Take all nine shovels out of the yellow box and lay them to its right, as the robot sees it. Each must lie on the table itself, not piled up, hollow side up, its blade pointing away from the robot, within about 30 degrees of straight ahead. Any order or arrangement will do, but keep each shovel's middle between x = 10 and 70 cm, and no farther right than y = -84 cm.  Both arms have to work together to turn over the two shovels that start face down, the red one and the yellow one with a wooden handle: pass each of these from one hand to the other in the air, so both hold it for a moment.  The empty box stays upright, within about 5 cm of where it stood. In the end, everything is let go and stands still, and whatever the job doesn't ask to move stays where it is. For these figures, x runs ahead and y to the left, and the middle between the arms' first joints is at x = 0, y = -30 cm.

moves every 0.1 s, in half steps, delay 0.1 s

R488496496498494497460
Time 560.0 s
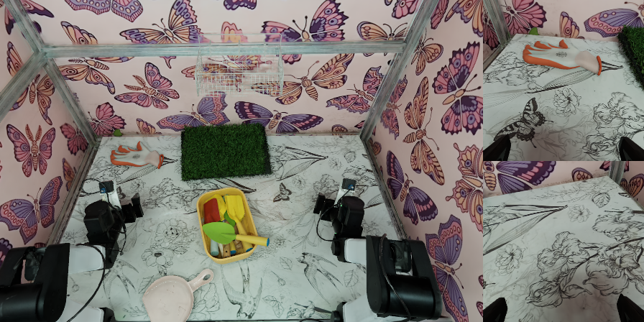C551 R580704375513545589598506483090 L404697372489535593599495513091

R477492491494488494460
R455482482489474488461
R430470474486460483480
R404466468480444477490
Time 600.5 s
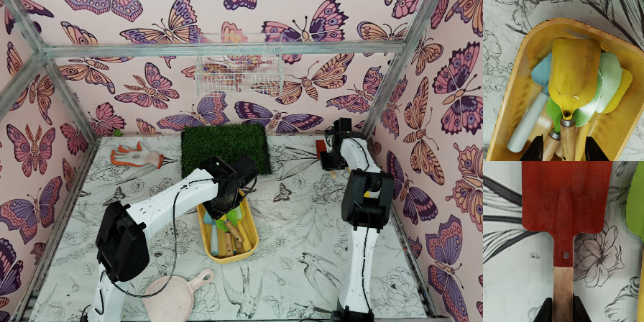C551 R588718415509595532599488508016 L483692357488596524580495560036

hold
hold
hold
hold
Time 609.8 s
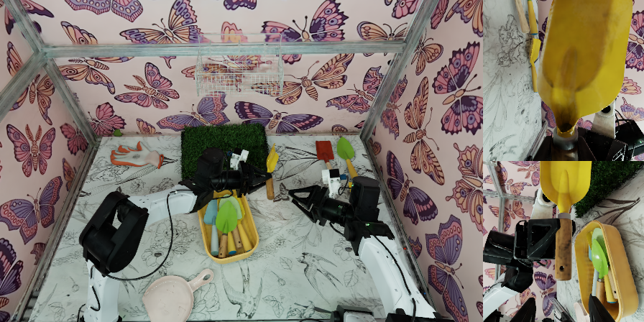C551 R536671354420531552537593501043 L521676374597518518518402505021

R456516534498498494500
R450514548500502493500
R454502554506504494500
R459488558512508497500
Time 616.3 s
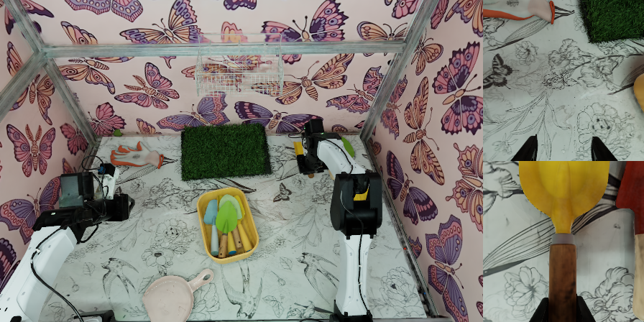C551 R566713407510595530598486512021 L416679357516575565599486492045

R516530513506506494490 L496516501
R517520511504506495490 L496516501
R517514503501508494490 L497516499
R517508503501508494490 L497516499
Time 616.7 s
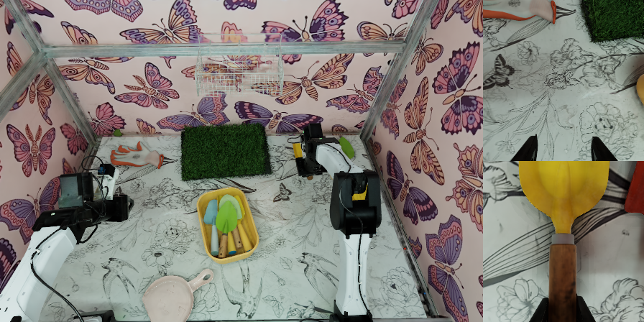C551 R566717408510594533598485512021 L415679357515575565599487492045

R516508502499508496490 L500512500
R517508501498508494490 L498508501
R516508499498508494490 L498506501
R514506500499506496490
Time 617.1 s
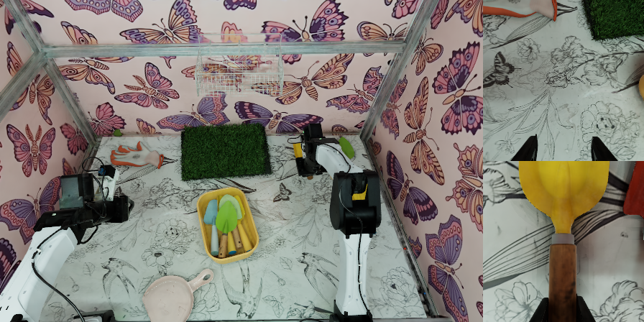C551 R567717408511594533598484511021 L415681356515575564599487492045

R510500501501506497490
R507500500
hold
hold
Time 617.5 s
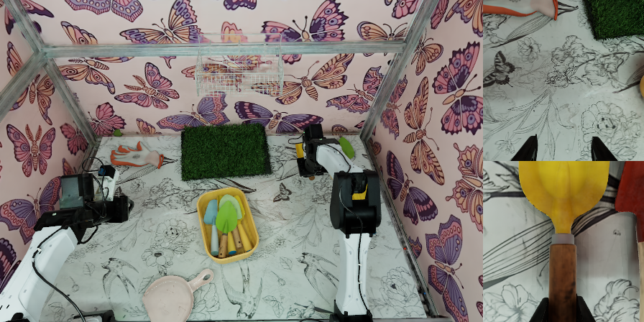C551 R568718408514593533598483509021 L415681357515576564599487493045

hold
hold
hold
R497500499500498500515
R497500499500498500515
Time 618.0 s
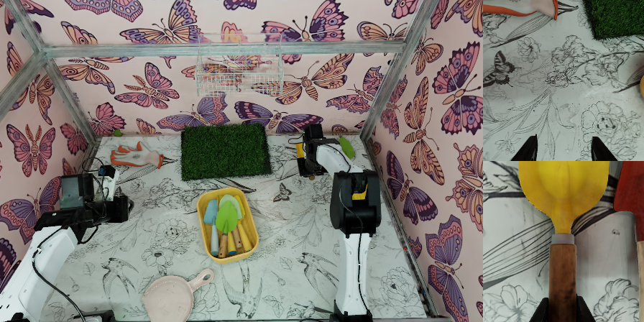C551 R568718408514593533598483508022 L415681357515576564599487493045

R497500499500498500513
hold
hold
hold
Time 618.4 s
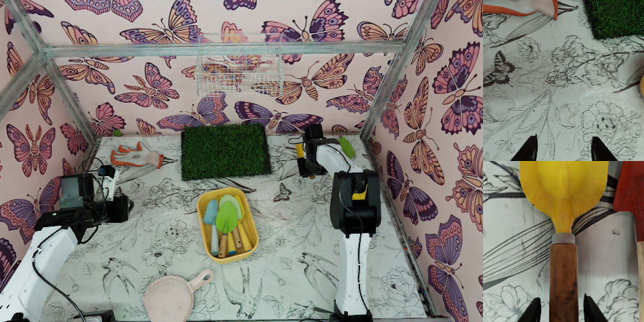C551 R568718409514593533598483508035 L415681357515576564599487493045

R499484498
R499468498
R498434497
R495400496
R476386475
R458382451497500502500
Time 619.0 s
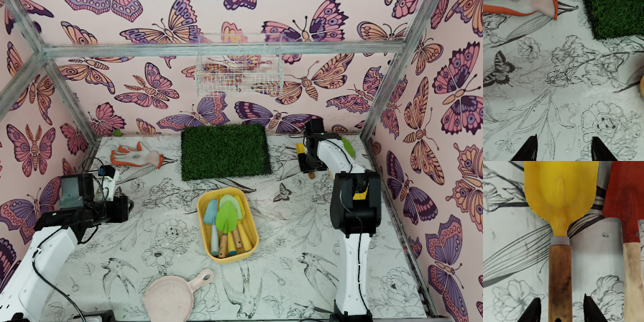C551 R568711410514593533598482508035 L415681357515576564599487493045

R427400412493498504500
R399408394493496507500
R382432377494496509500
R383452371491498508500
